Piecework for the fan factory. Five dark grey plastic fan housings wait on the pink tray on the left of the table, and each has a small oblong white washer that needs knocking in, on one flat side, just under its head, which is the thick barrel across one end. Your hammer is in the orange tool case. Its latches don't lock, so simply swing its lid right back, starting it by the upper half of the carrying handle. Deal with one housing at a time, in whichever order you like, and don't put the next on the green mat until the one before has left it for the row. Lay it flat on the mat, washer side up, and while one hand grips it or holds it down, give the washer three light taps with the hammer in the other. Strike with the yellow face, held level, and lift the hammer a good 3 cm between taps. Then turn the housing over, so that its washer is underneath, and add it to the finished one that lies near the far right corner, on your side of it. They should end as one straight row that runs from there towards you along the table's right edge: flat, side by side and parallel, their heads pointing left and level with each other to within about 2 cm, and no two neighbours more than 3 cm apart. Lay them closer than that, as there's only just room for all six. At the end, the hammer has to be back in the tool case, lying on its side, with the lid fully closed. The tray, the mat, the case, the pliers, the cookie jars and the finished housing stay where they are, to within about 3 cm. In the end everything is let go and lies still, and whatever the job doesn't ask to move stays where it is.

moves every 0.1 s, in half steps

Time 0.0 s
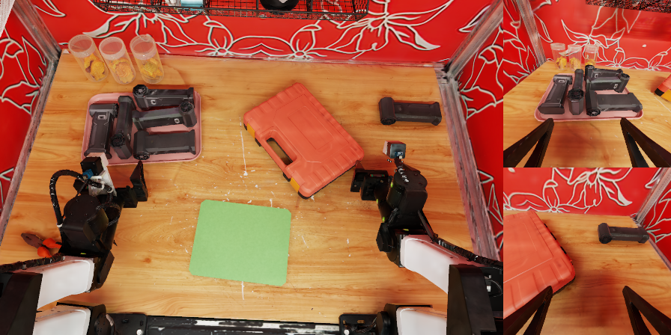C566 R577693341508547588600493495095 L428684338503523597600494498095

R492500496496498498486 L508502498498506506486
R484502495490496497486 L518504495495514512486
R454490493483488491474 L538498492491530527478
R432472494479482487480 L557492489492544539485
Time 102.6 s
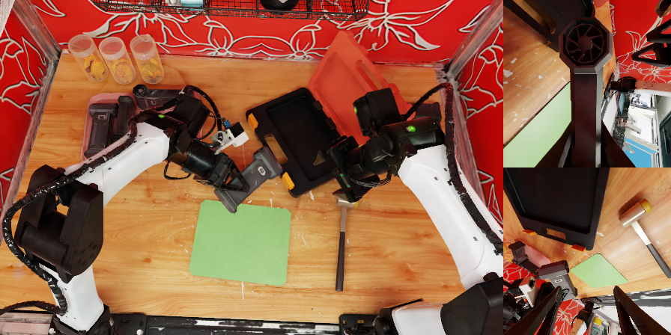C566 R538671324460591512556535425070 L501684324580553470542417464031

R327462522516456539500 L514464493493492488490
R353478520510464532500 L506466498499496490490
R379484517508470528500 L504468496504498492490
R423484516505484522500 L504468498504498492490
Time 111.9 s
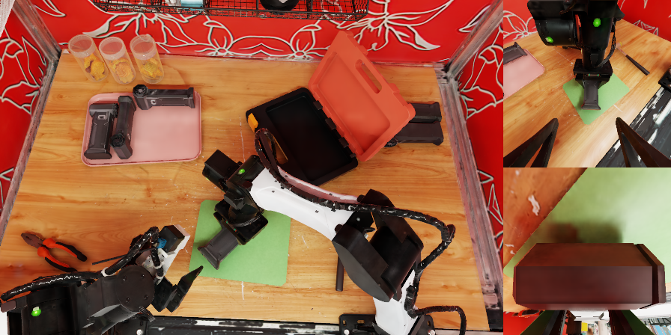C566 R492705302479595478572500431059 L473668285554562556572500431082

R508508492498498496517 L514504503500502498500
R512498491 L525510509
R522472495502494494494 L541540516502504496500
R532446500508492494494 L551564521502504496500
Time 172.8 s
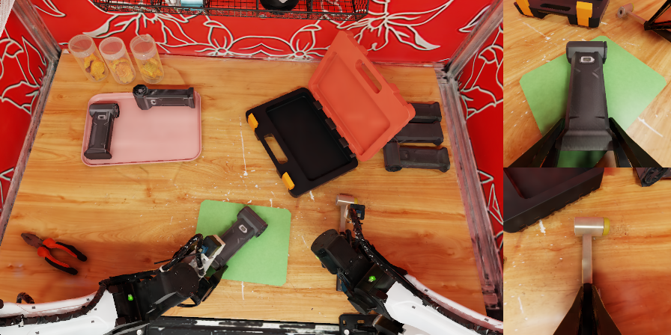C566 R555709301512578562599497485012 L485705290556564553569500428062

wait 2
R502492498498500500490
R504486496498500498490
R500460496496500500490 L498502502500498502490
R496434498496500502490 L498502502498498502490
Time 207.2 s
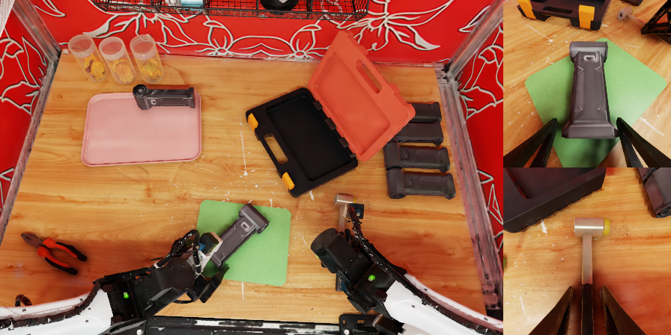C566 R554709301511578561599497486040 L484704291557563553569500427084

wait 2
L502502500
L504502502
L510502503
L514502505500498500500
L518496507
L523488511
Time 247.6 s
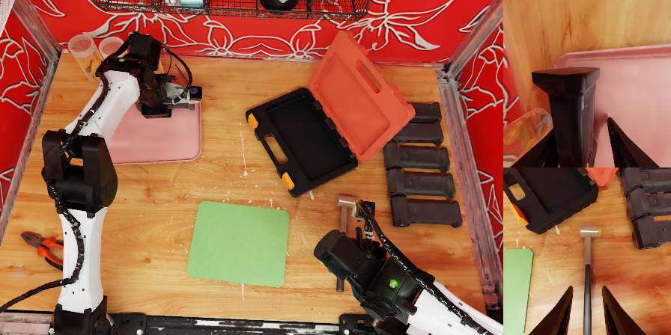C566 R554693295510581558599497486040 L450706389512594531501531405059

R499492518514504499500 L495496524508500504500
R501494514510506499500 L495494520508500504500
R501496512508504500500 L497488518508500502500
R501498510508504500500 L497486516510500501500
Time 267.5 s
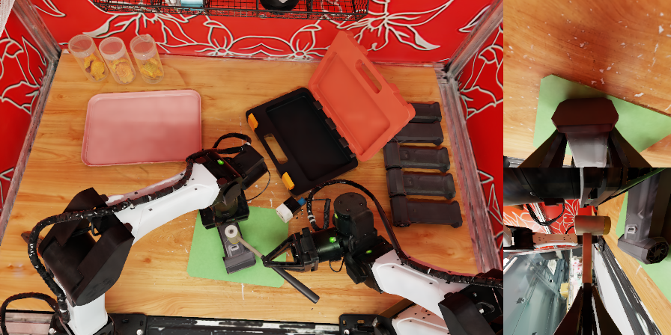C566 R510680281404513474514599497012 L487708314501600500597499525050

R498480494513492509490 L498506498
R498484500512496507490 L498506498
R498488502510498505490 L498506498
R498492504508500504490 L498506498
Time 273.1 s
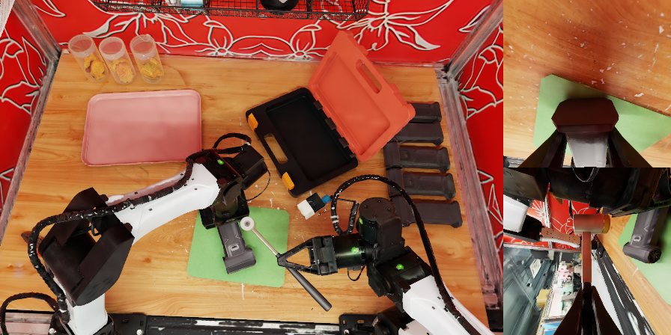C566 R517671281402519491517596522012 L487708314501600500597499525050

R561526557530538460490 L498506498
R566528576539538452490 L498506498
R568534604545536441490 L498506498
R567540620546534435490 L498506498
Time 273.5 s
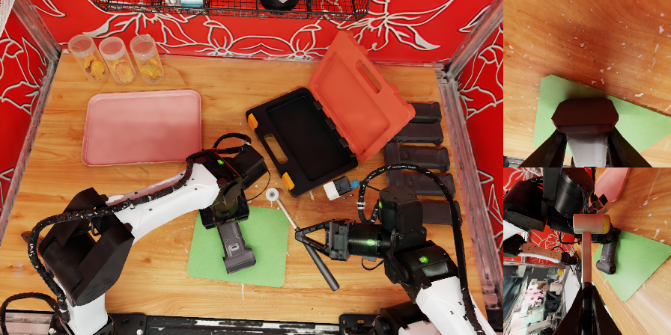C566 R526671295410539518543583536012 L487708314501600500597499525050

R560546639544528431490 L498506498
R559552651542526430490 L498506498
R551548661540520428490 L498506498
R546538670540516430490 L498506498
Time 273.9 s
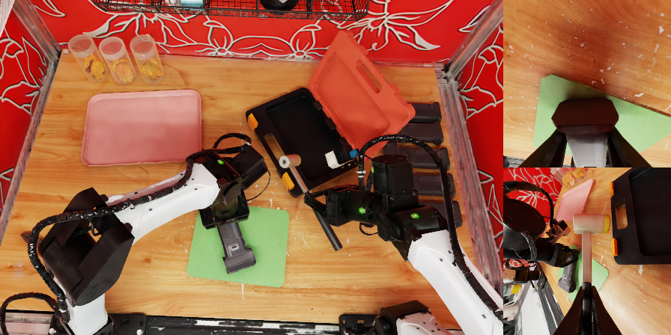C566 R532678313428560534569560540012 L487708314501600500597499525050

R536530678536510432490 L498506498
R528528677534506432490 L498506498
R520534673528502436490 L498506498
R517542667524500437490 L498506498
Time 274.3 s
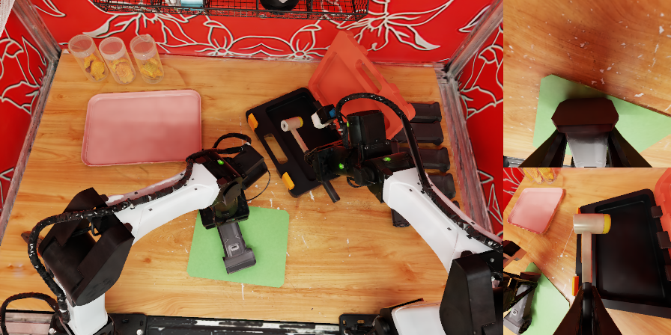C566 R534685344454577545586525545012 L487708314501600500597499525050

R514548649519500445490 L498506498
R511550634513500451490 L498506498
R509540592508502463490 L498506498
R510530564505502474490 L498506498
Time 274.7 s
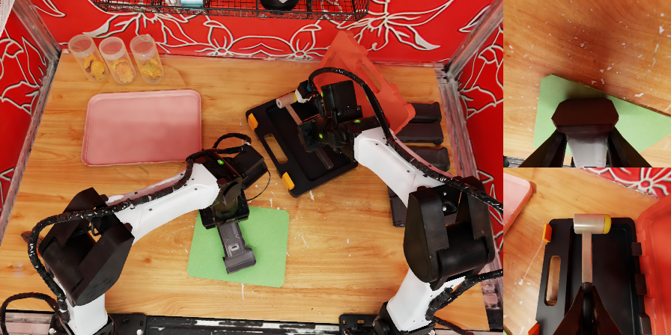C566 R534692364470582550588503548012 L487708314501600500597499525050

R512520527501502484490 L498506498
R511512513501504490490 L498506498
R508510506500504494490 L498506498
R508510504 L498506498
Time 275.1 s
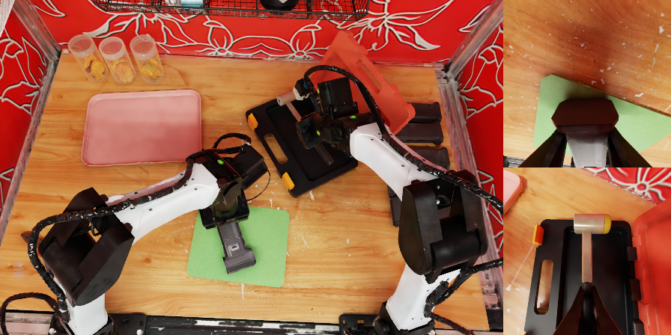C566 R534693366474582551588498548012 L487708314501600500597499525050

R506510502 L498506498
R506510502 L498506498
R504508502 L498506498
R502508502 L498506498
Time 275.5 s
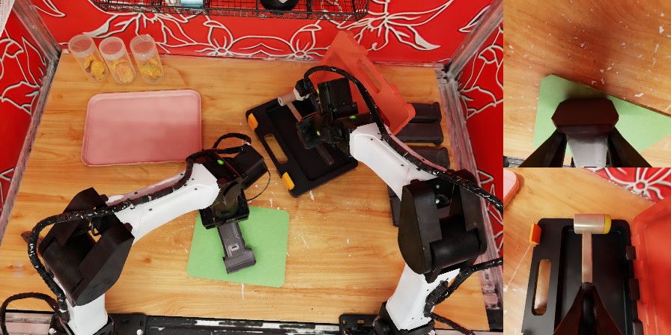C566 R535694366475583551588497547012 L487708314501600500597499525050

R502504502 L498506498
L498506498
L498506498
L498506498
L498506498
L498506498
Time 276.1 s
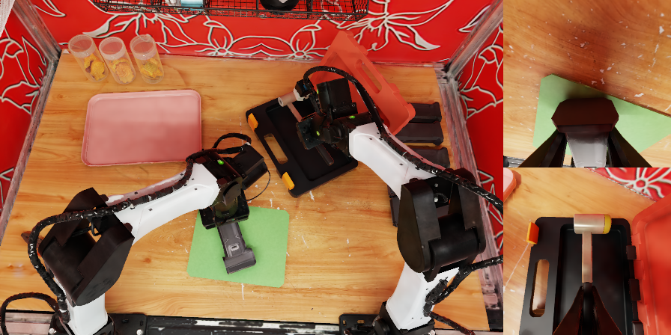C566 R535695366476583551588497547012 L487708314501600500597499525050

L498506498
L498506498
L498506498
R498504500 L498506498
R496508500500498500490 L498506498
R494520502 L498506498
R494530502500496500490 L498506498
R492540504 L498506498
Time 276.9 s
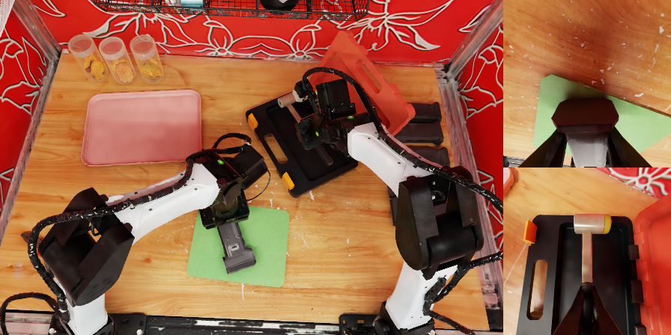C566 R535697367476583550588497547012 L487708314501600500597499525050

R494544502500494500490 L498506498
R494546498 L498506498
R496548494 L498506498
R497544490 L498506498
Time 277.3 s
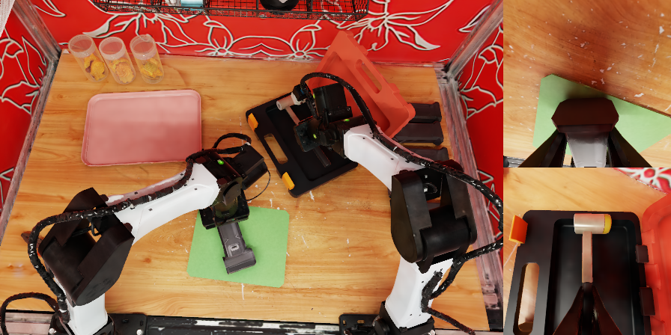C566 R535702368476583550588497547012 L487708314501600500597499525050

R497540490 L498506498
R496530492 L498506498
R496524492 L498506498
R498520492 L498506498
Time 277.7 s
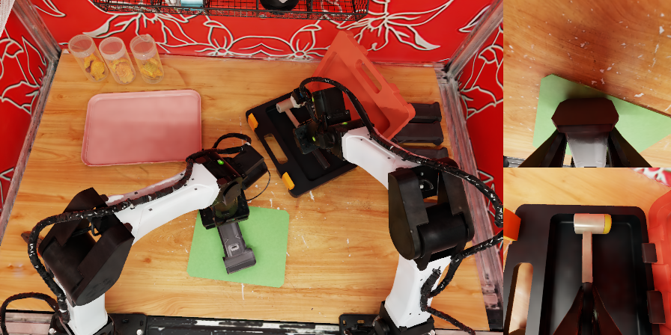C566 R535704368476583550588497547012 L487708314501600500597499525050

R497520490 L498506498
R497520488 L498506498
R497520488 L498506498
R497518488 L498506498
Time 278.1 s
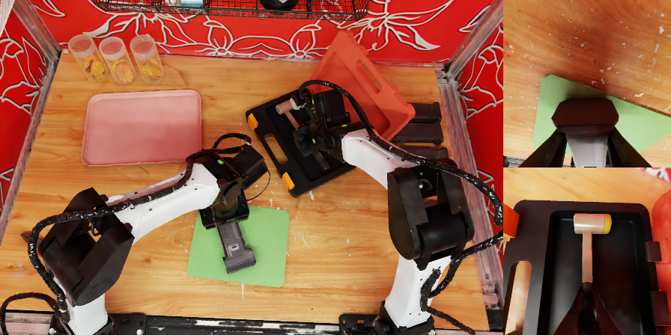C566 R535705367476583550588497548012 L487708314501600500597499526050

R498510494 L498506498
R498504498 L498506498
R498502498 L498506498
L498506498
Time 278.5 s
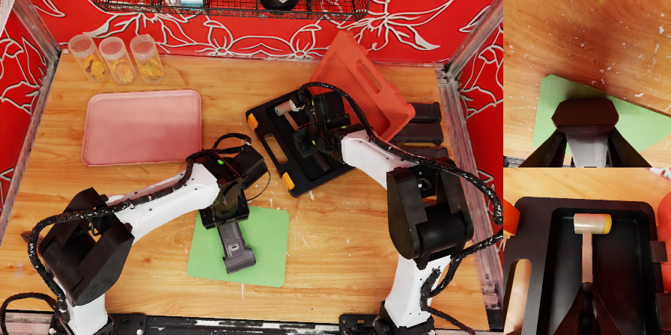C566 R534706367475583550587497549012 L487708314501600500597499526050

R500502496 L498506498
L498506498
L498506498
L498506498
L498506498
L498506498
L498506498
L498506498
L498506498
L498506498
L498506498
L498506498
L498506498
L498506498
L498506498
L498506498
R502502498498502500525 L498500496
R502502498498502500525 L496496496
R502496496496502500519 L498472496
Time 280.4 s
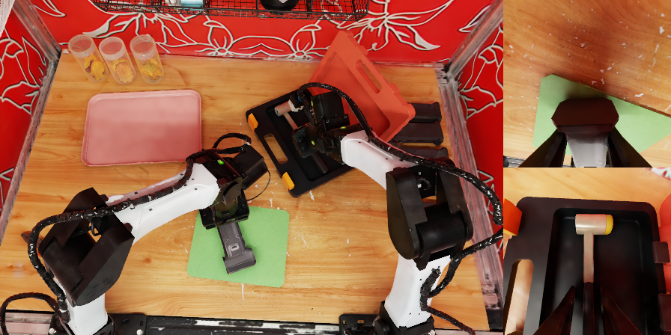C566 R534706367474583550587497550035 L487708314501600500597499526050

R506488496 L500450496
R506464496 L512428503503496486490
R504436496498502504500 L525408511508492471490
R508392494501508520511 L541402520515486447490
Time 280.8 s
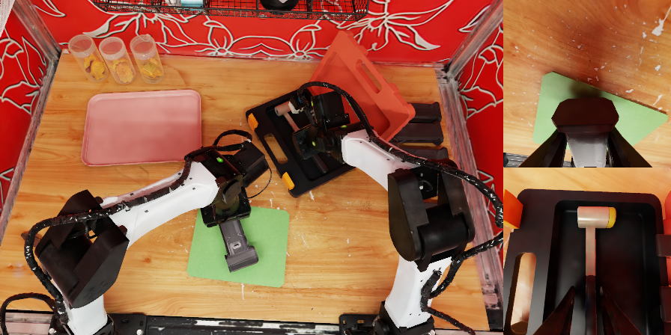C566 R534704364474585547587499550038 L489703315506600502596494527050

R509360489504514534511 L560400529520482427490
R514338471503520556515 L566402540521480411490
R524336459500526572509 L575402552521480405490
R520344437493526585514 L584382563524486396490
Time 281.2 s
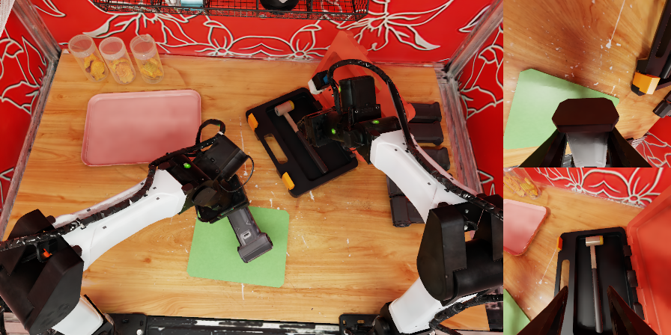C566 R537679361458573554589519542056 L494695319538592513584460536050

R512356423487522593510 L592354573530492392490
R495358418481514597516 L593322579536502388490
R489352418480508601511 L591296581542508385490
R483348417478498601506 L582276578546518387490
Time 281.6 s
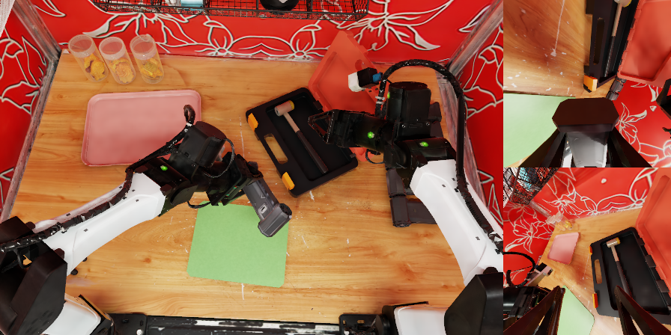C566 R539657348435552556574560531073 L504682330572564525556424534050

R479346411476490600500 L572260570552524391490
R471356407473480592500 L561250561558534395490
R465364408473474584500 L555250553565540400490
R463390420476472567500 L549262547569546412490
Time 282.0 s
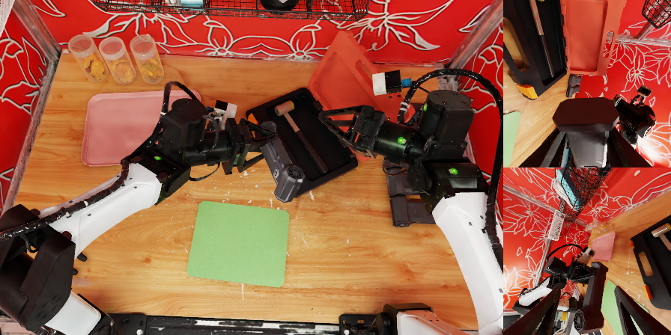C566 R536637335415524547538589525073 L513660342594523525519403517050

R464410434479474553500 L542264538576548420490
R478442461486484533500 L529286524574542434490
R491466480493492518500 L517316513569536446490
R498482494498496508500 L502362494554526463490
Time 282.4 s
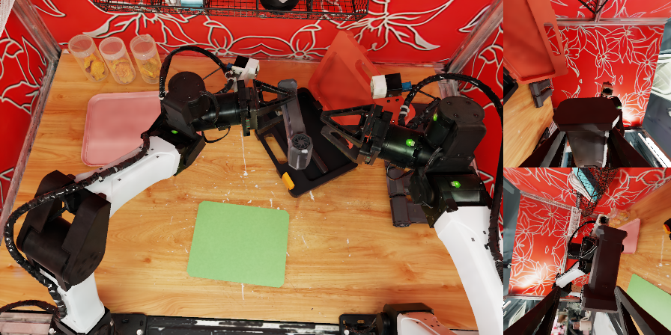C566 R533629330409512539521596520073 L521641351599492513493400495050

R500490498 L491398484541518476490
R502490500 L485422481529510484490
R502492500 L485432485525506489490
R502492502 L485436491523502489490
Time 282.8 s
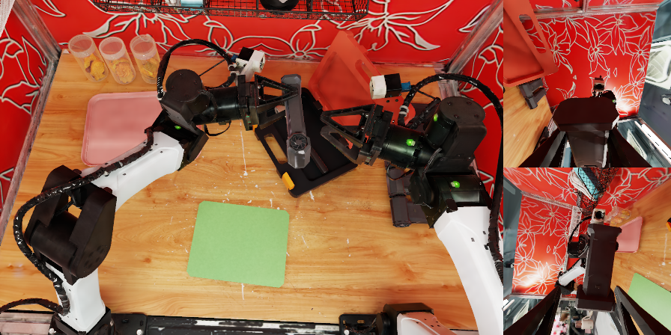C566 R533629329408511538520596520073 L522635349599485505486402487050

R502494502 L486438493521502489490
R502494502 L486442495520500491490
R502496502 L490458495514500493490
L494474494508500498490
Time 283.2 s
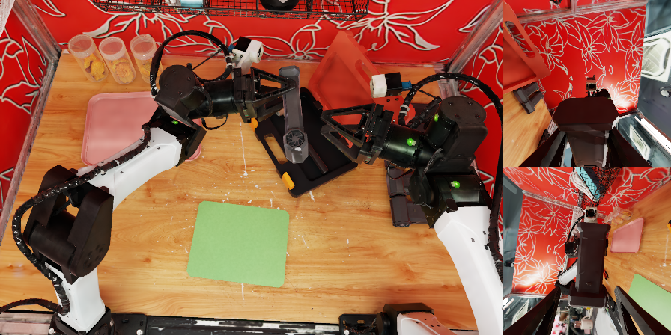C566 R533628329408510538519596521073 L520630350598481503482404480050

L498482492
L498484494
L498486494
L498490496
